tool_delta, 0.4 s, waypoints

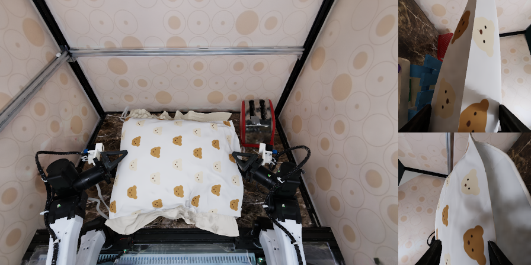R 136 578 365, -74 5 67, 17 98 12, 55. L -260 567 352, 78 7 62, 16 -98 -9, 80. Camera 866, 0 76 64, 100 0 0

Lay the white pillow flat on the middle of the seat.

R476540501500489506501 L481470502497491500501
